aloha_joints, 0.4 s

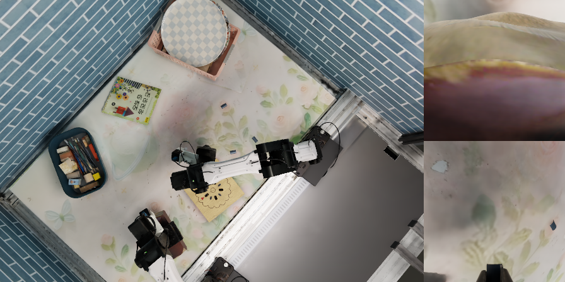R joints 50 125 96 -73 32 25, 309 -79 65, 30 -48 -83, 38 -74 56, 11. L joints -12 86 60 -65 0 7, 238 251 98, -2 1 -100, -34 -94 0, 74. Camera 239 -26 1283, 6 -7 -100, -80 -60 0
[-0.216, 1.493, 1.043, -1.143, 0.003, 0.128, 0.79, 0.877, 2.185, 1.671, -1.270, 0.565, 0.433, 0.12]

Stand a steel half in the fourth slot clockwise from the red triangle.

[-0.216, 1.493, 1.043, -1.143, 0.003, 0.128, 0.36, 0.944, 2.147, 1.634, -1.271, 0.512, 0.099, 0.09]
